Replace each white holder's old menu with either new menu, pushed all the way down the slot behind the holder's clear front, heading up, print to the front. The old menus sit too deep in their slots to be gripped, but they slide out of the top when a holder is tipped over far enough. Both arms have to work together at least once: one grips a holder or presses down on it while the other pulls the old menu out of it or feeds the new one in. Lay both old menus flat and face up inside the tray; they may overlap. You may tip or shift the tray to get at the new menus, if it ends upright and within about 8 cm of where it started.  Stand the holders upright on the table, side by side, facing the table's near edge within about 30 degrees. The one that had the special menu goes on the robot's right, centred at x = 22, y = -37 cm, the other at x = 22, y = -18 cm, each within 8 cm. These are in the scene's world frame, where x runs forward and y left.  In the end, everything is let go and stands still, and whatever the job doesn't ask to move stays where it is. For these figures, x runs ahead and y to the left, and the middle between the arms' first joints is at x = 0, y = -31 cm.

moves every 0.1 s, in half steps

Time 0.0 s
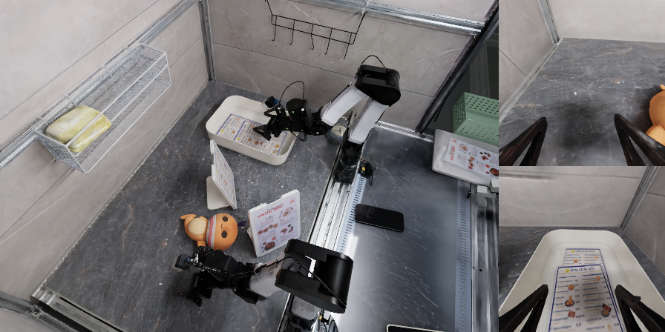C553 R508710461417534544546497589094 L444720312412546513517504598095

R503504497490502499500
R504508493482506496500
R508508491467512493493
R510500493458516495493
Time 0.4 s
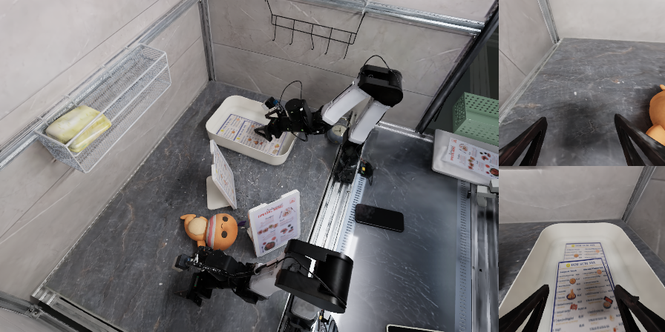C553 R509712461419541543548503588089 L444720312412546513517504598095

R514492497450522493491
R521494498448526490494
R531494503448530488492
R538494507448534485494
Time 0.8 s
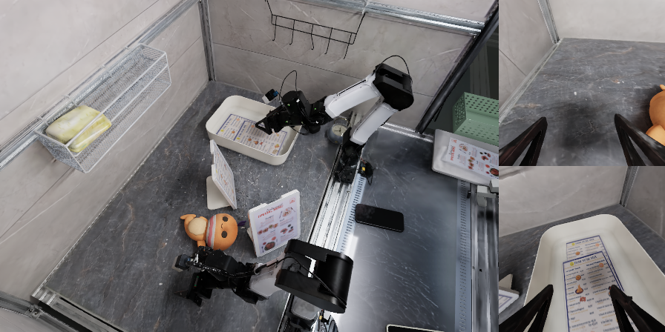C553 R510708461425551541558521579079 L444720312412546513517504598095

R547488510449538483492
R552484510452540483494
R559480508453542485492
R565480508453542485495
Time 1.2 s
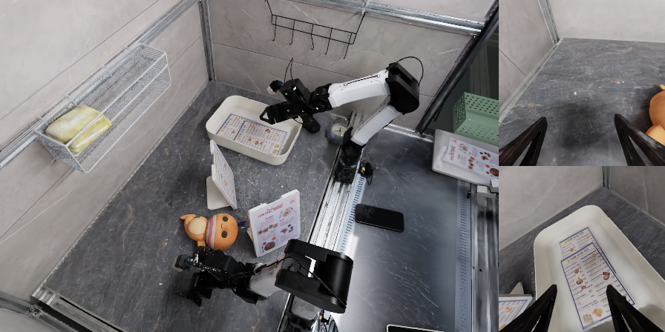C553 R515703462434563542570532564070 L444720312412546513517504598095

R569480504455544483492
R571480500455544483494
R572484493456544485492
R575486490456544485495
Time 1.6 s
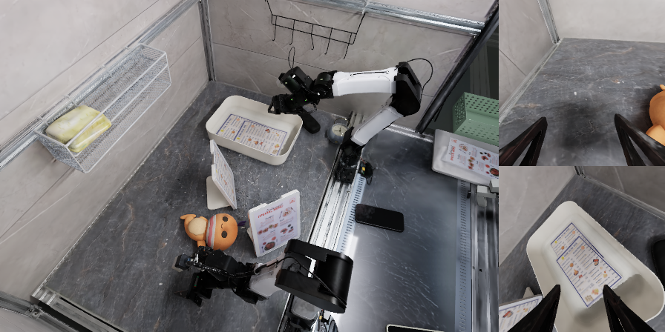C553 R524698464448576540585538537059 L444720312412546513517504598095

R573494483456544485500
R571496480456544485500
R566504476456542485500
R564510473457542483500
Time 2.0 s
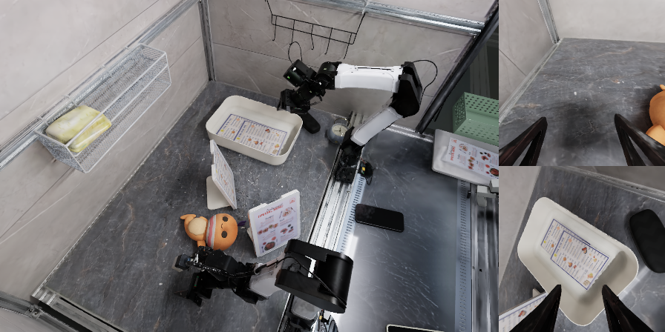C553 R532697462460586534592538512057 L444720312412546513517504598095

R556520469456542482500
R551526466456542479500
R546534462456544479500
R544536459457544480500
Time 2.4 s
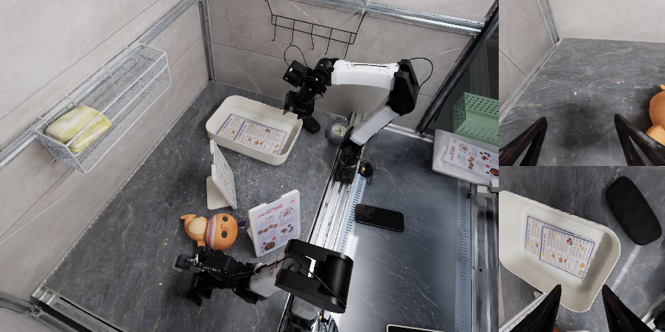C553 R538701458474594522595530487057 L444720312412546513517504598095

R538536459462540482500
R532532465467534482500
R528528469472530483500
R524524473476524485500
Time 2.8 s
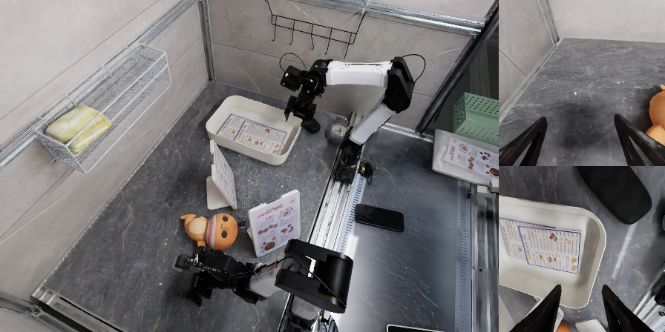C553 R541705454482598511593521469057 L444720312412546513517504598095

R523520477482520487500
R523520480484516487500
R524520479486514486500
R525524477484514485500
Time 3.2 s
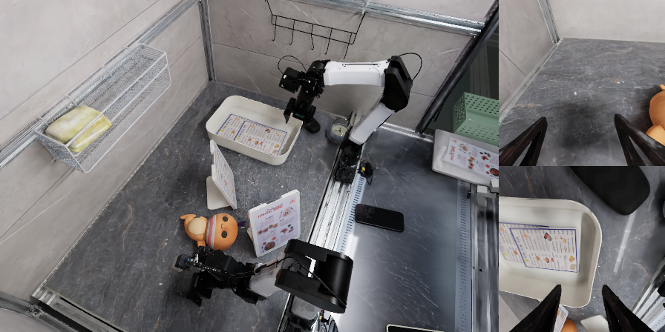C553 R541707452484598507591517462057 L444720312412546513517504598095

R527526479484514485500
R525520480487510487500
R524514484490508487500
R521510487491504489500
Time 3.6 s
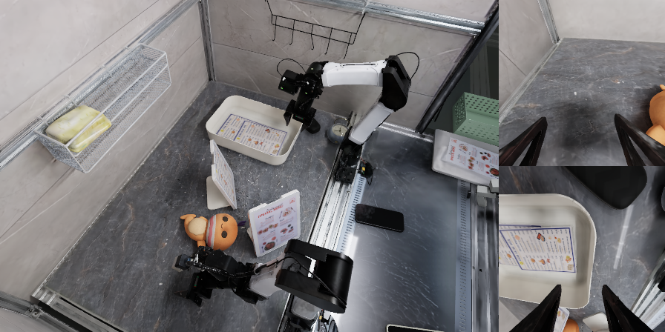C553 R541708451486599504589514458057 L444720312412546513517504598095

R521508490494504489500
R521508490494502489500
R521508490494502489500
R517508491496502490500
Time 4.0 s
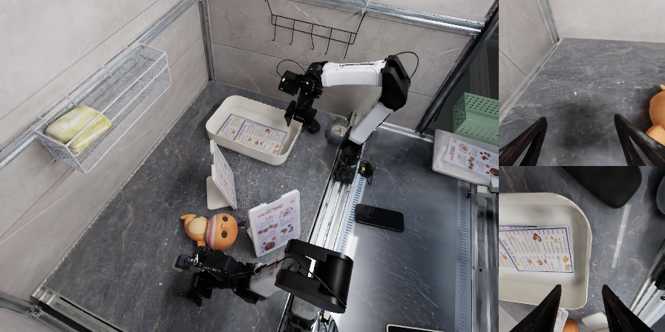C553 R543709450488599502590511457057 L444720312412546513517504598095

R513506493497502494500
R508502497
R504502499
hold
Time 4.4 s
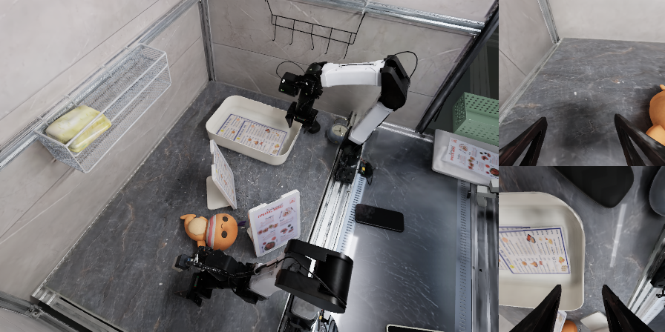C553 R544710450491600501589509456057 L444720312412546513517504598095

hold
hold
R499514501
R497530503
R494548503501500501494
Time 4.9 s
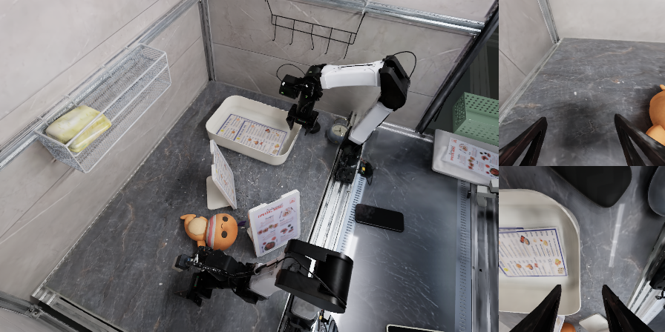C553 R546713449493600500590507456056 L444720312412546513517504598095

R487550507504500504494
R483548509503500506500
R480532511504500507500
R479524513506500508487
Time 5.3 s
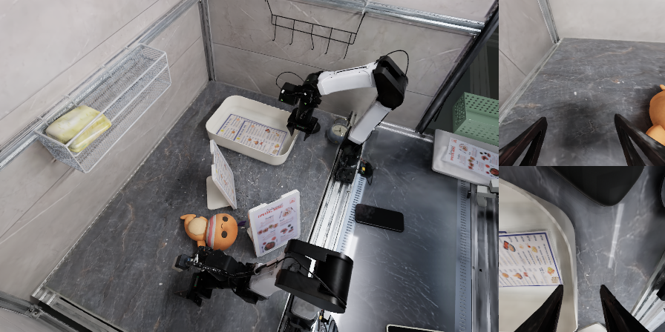C553 R546720449493600500589506456049 L444720312412546513517504598095

R479522510504500507487
R483524509503500506493
R486522509
R486516509
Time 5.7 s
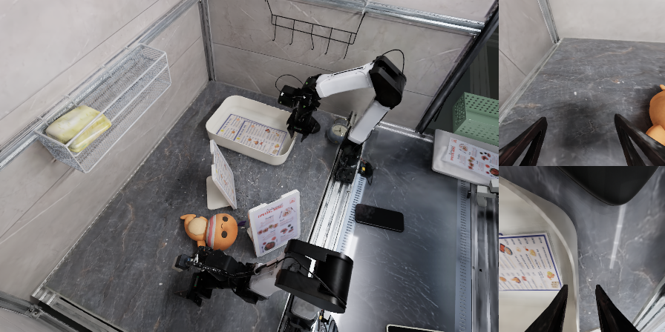C553 R545723449493600500589507456039 L444720312412546513517504598095

R484516507503500506491
R486518506503500506491
R487520504503500503495
R489512506503500503470
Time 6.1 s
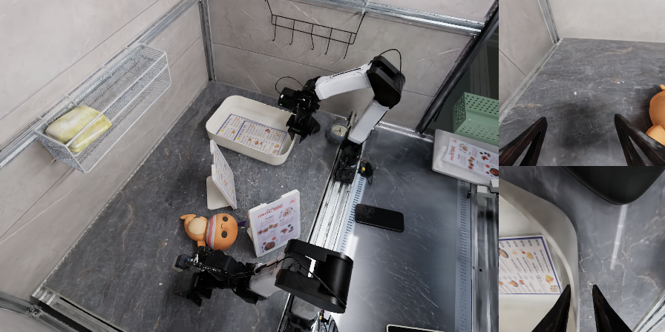C553 R545726449492600501589507455021 L444720312412546513517504598095

R487506507503500503470
R489502506503500503489
R497502503
R497502503
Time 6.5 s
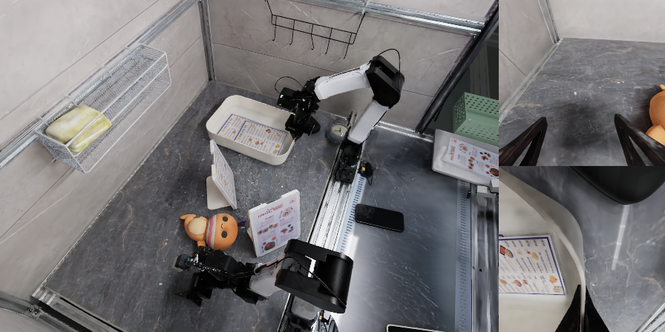C553 R544726450490600502589509456003 L444720312412546513517504598095

R497504503
R497502503
hold
hold
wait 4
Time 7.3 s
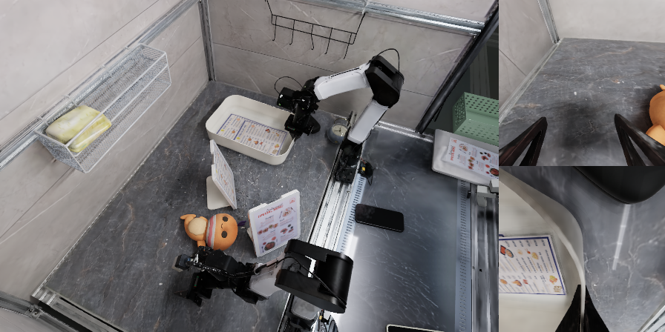C553 R543726450490599502589510455002 L444720312412546513517504598095

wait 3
R503494500 L485476513497504506500
R503486500 L469454523493508513500
R503486500 L468452521493508513500
R503478500 L461432531490510518500
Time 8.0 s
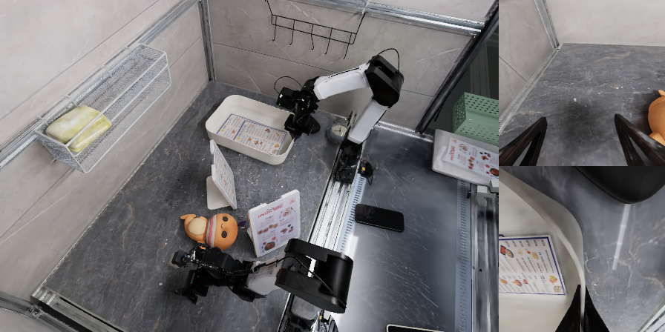C553 R543726450490600502589510455002 L441716314411543514518507598095

R503470500 L461426537487512518500
R503462500 L456414544486516523500
R503466500 L463422531489512520500
R500458508507494499499 L470422533487512521500
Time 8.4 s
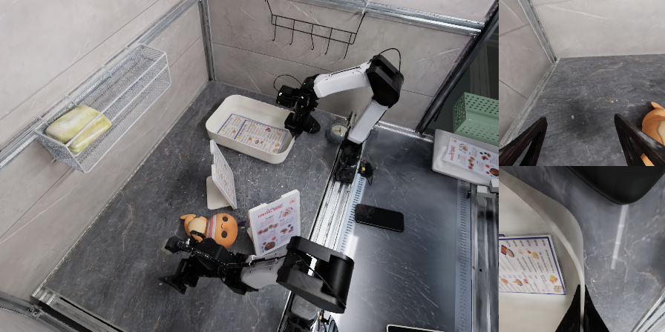C553 R543724450492600501589508455002 L436708319409537517523512596095

R494450517513488499499 L475418540485514521500
R489440526520482497499 L471404550485516524500
R486448526520482500499 L475414540487512521500
R479446533524478501499 L479412538486514523500
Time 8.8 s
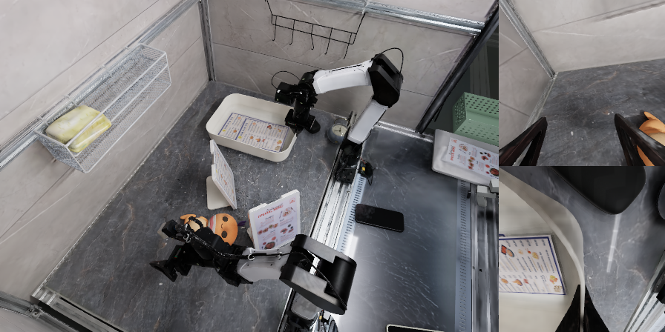C553 R544718451498600505591503459002 L432698326407530522530521593095

R473442538527476501499 L485414544485514521500
R468434544531472503499 L485404552483518526500
R468440538527476504499 L487412544486514523500
R463430545533472507499 L493398555483518528495
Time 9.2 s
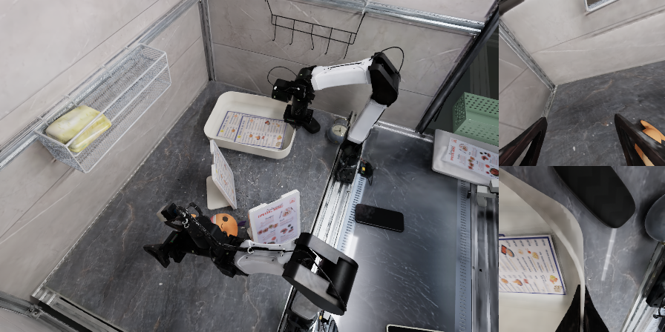C553 R544713454503599514595501469002 L429689333407524528535530589094

R459416553540468505499 L499386572478524531495
R454402561547462507499 L507368595475530537500
R451394564552460507499 L515362602472532540500
R454392564554460508499 L530376603470534538500
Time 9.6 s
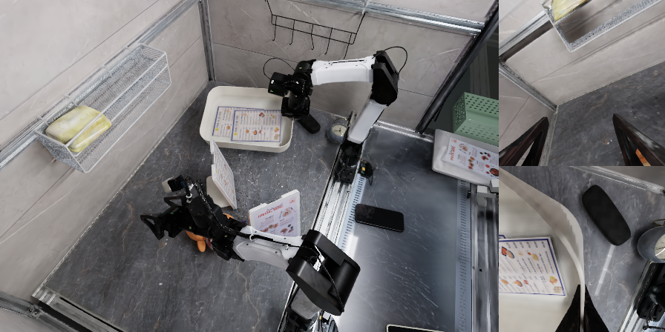C553 R540704460502595530599502487002 L430673348409514540541546579090

R458390562555462507499 L539390603470536538500
R461394560552466510499 L544410595472532534500
R462396555550468515499 L546422585475530531500
R463398551547472518499 L543434576477526528500
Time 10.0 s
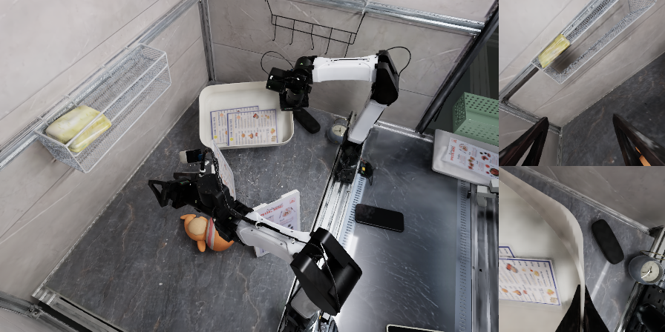C553 R538697465501590545600497503002 L436663362415507552545560566090

R461392548547474524499 L543442573479526527495
R455384548547476529499 L547446575480526526495
R451380547548476534499 L548452576480526526500
R452376545548478537499 L553460578480526526500
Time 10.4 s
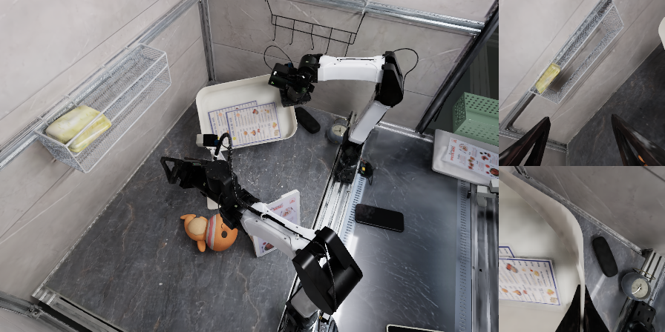C553 R537690469495582557598493519002 L444656375423503564546573551086

R452372543550478538499 L554466576480526526500
R456372541548478539499 L555468575482526524500
R459372538548480539499 L560470573483526526500
R463372537547482541499 L564470572485528527500
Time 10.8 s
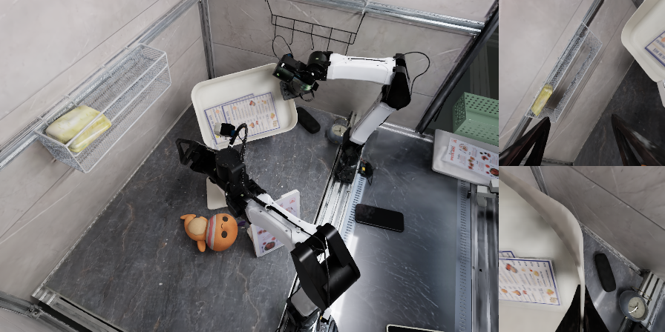C553 R535680473483572567595493531002 L454654386432502573544581538086

R466376534547482541499 L567474572485528527500
R470394527538488538499 L545474551490520521500
R473390524537490539499 L547474549492518520495
R475382523540490542499 L554476551490520521495
